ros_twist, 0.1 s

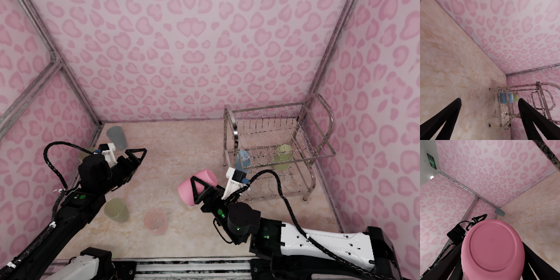R 188 -43 300, 82 57 -1, 31 -47 -83, 74. L 327 192 233, 83 -43 -34, 6 -55 83, 93. Camera -132 -77 875, 64 1 -76, -1 -100 -2

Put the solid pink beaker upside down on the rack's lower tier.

right_twist: {linear: {x: -0.012, y: -0.085, z: -0.021}, angular: {x: -0.30, y: -0.20, z: 0.00}}
right_gripper: {position: 0.033}
left_twist: {linear: {x: 0.083, y: 0.060, z: -0.020}, angular: {x: 0.30, y: 0.14, z: 0.05}}
left_gripper: {position: 0.094}
